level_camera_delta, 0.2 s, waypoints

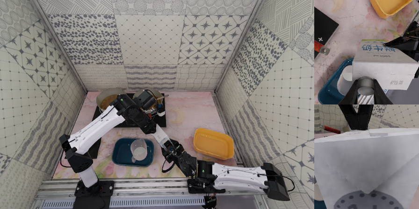R 50 695 305, -55 20 81, 77 -27 58, 49. L -17 615 337, 42 91 5, 56 -22 -80, 24. Camera 890, 1 78 63, 100 -1 0

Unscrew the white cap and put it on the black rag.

R503499502500503500457 L501495502471439495493
